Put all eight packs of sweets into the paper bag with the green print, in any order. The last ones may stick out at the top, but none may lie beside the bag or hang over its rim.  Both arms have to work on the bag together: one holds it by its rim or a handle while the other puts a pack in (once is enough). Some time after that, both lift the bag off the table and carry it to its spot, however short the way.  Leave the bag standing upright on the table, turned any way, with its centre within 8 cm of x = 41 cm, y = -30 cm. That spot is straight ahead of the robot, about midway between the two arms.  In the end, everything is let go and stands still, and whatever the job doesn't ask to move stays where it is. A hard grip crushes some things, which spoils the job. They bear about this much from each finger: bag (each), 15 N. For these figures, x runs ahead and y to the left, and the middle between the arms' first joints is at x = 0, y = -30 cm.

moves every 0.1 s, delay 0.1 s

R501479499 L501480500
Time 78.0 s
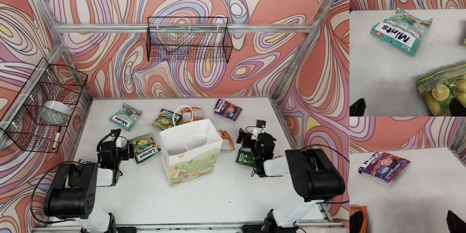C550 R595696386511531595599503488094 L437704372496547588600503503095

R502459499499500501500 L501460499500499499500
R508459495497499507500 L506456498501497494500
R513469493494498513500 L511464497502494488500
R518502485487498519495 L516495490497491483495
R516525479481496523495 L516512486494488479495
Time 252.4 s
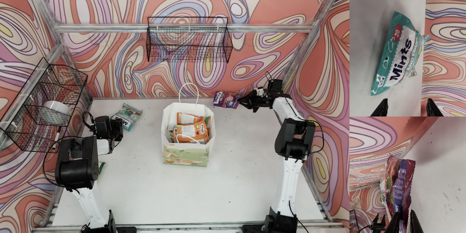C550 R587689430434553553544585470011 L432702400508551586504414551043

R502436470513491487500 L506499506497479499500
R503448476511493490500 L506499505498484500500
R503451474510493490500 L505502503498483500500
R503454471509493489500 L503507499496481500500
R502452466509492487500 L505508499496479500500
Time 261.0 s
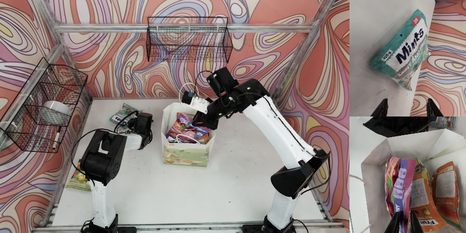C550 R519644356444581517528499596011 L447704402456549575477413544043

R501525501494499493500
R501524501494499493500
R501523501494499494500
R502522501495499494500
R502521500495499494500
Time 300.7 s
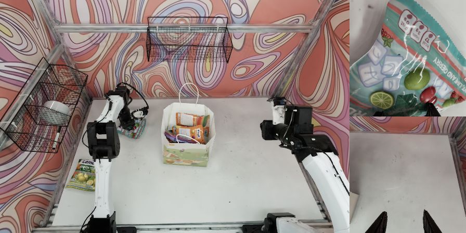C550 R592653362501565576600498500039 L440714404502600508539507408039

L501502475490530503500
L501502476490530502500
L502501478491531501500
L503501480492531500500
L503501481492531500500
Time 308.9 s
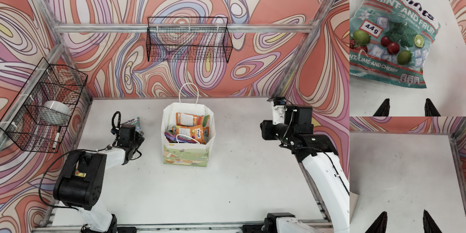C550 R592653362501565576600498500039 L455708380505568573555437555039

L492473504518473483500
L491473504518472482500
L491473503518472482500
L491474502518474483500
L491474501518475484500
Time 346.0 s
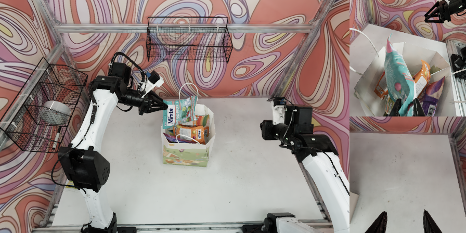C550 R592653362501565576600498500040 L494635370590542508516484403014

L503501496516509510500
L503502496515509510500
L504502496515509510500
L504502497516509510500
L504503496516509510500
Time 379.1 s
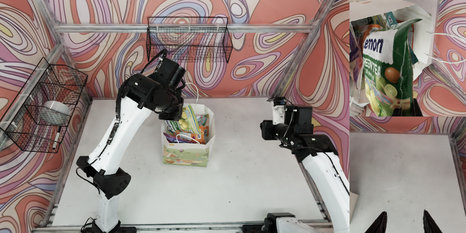C550 R592653362501565576600498500040 L506632362534582546512448584009

L499510500497500503500
L499510500497500503500
L499510500497500503500
L499509500497500503500
L499508499498500503500
L498506498498500503500
L497503498
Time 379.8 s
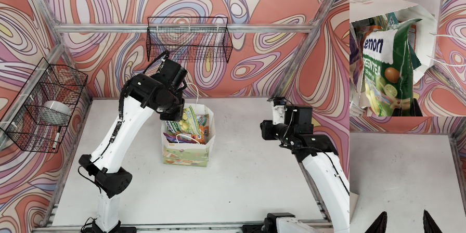C550 R592653362501565576600498500040 L507634362532583545513449585009

L497502498
L498500499
hold
hold
hold
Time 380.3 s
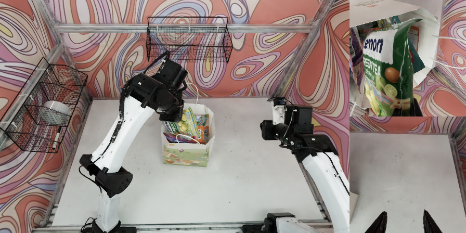C550 R592653362501565576600498500040 L506635362531584544513451586009

L501502501
L502505501499501500500
L502506502
L503506502500501500500
L504507503499501500500
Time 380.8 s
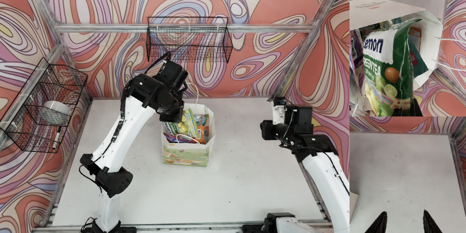C550 R592653362501565576600498500040 L506637361529586542514452587009

L504505503
L504502503
L505505504500501499500
L505505503
L505503503500501499500
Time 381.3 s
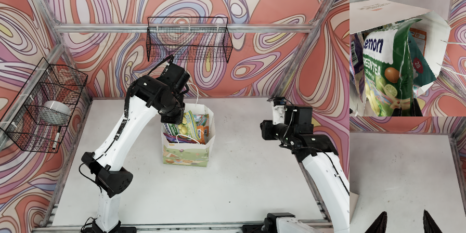C550 R592653362501565576600498500040 L506640362528587540515455588009

L506506503
L506507503499501500500
L506509503
L506508504499501500500
L505508504
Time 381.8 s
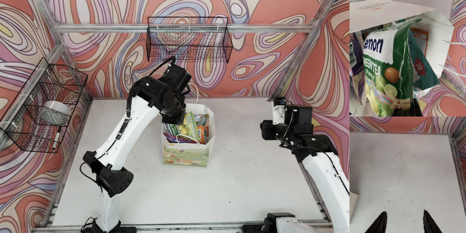C550 R592653362501565576600498500040 L507642362527588539516455588009

L505509503499501501500
L506512503
L506511502498501501500
L506513502497501501500
L506514501497501501500
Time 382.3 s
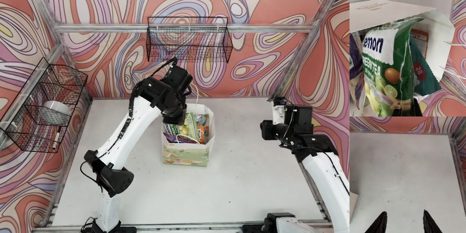C550 R592653362501565576600498500040 L508644363526588540516455588009

L505514501497501501500
L505516501496501501500
L505517500496501502500
L504517499496501502500
L504516499496501502500
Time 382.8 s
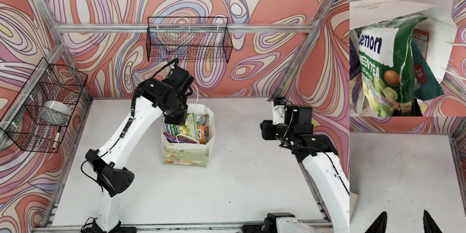C550 R592653362501565576600498500040 L509645364526588539517456588009

L503514499496501502500
L502510500497500501500
L501508499
L501507499
L501506499
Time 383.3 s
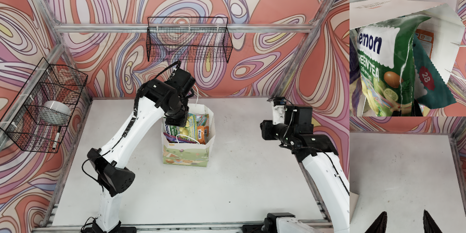C550 R592653362501565576600498500040 L509648364525589538518458589009

L501505499
L501504499
L501504499
L501503499
L501503499
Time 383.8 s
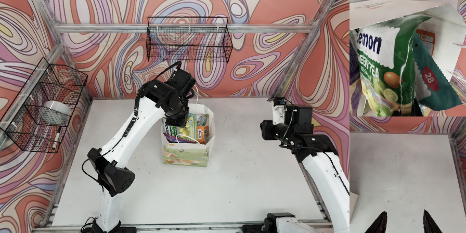C550 R592653362501565576600498500040 L510648364525589537518458589009

L501503499
L501502499
L500502499
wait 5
L500501502499500500508
L500501504500500500508
L500499506500500500515
L498491507503500499511
L497475505507500496506
L495461502511500493500
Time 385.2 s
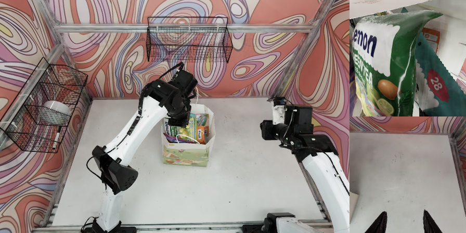C550 R592653362501565576600498500040 L511651365526590534518460590027

L486446492512500492500
L476435482513499492500
L463435481516504497500
L453442483518509503500
L448456489520513510508
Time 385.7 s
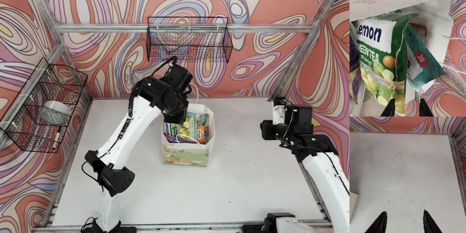C550 R592653362501565576600498500040 L507640363530586541517453586027

L449470495519516515508
L453479499520518518509
L456479503522519518505
L456481504523520519500
L457479505524520518500
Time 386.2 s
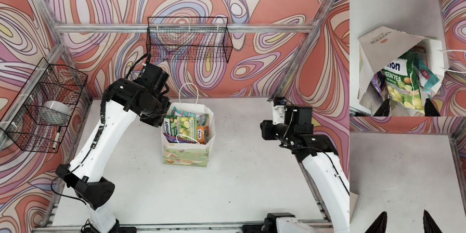C550 R592653362501565576600498500040 L490637359524586545541449575039

L459482506524520519500
L460485507523520520500
L462488508523520521500
L462489509522519521500
L463490508522519522500
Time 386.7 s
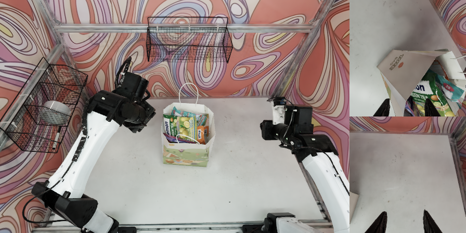C550 R592653362501565576600498500040 L475642358517584551568452556039

L463490508523519522500
L464491508522519523500
L464491508522519524500
L465490510522519524500
L465492509522518525500
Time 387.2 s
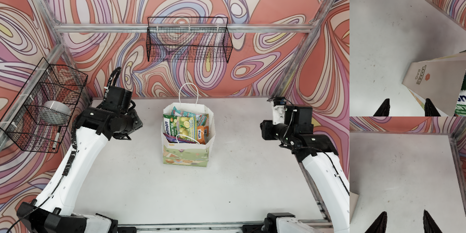C550 R592653362501565576600498500040 L462650358510582557588466533039

L475484510520513519500
L478482510519513518500
L479480511519512517500
L476485508518510516500
L483481507516508513500
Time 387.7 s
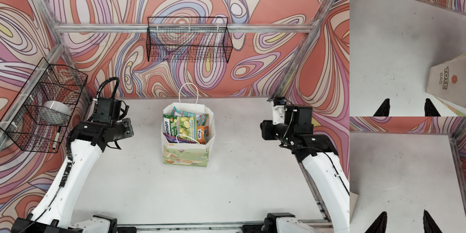C550 R592653362501565576600498500040 L453656358505578562597482515039

L486478508516507511500
L488477509516507510500
L486480507515506509500
L488479507514505509500
L490478507514505508500
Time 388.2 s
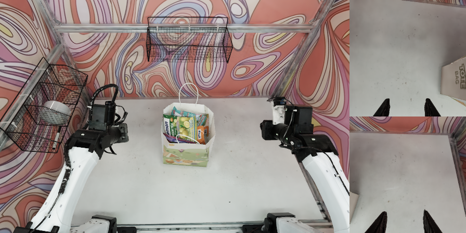C550 R592653362501565576600498500040 L448659357502575566599492506039

L490478507514505508500
L488479507514505508500
L491477507514504506500
L494475507513503505500
L497473507513502503500
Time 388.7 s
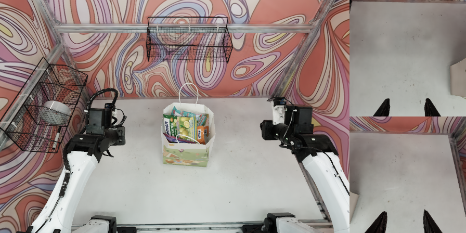C550 R592653362501565576600498500040 L445661357500574567600499502039

L497473507512501503500
L497474506512501502500
L497474506511501502500
L497477505510501502500
L497484505507500501500
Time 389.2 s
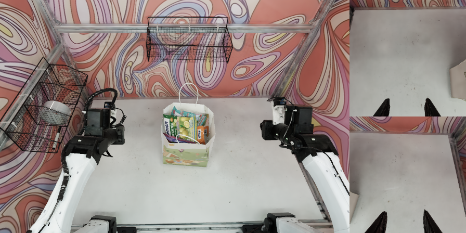C550 R592653362501565576600498500040 L445657358500570572600500500039

L498490504504500501500
L499494503
L500496501
L500496501
L500497501
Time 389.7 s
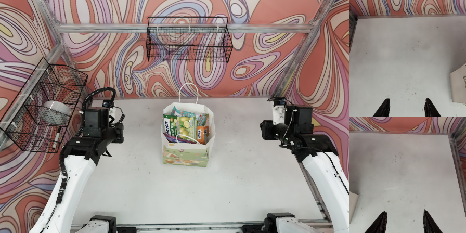C550 R592653362501565576600498500040 L445655359500567575600501499039

hold
hold
hold
hold
hold
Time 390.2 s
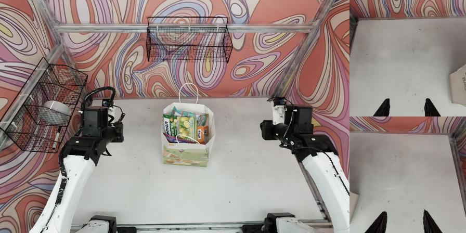C550 R592653362501565576600498500040 L445654359500566575600501499039

hold
hold
hold
hold
hold
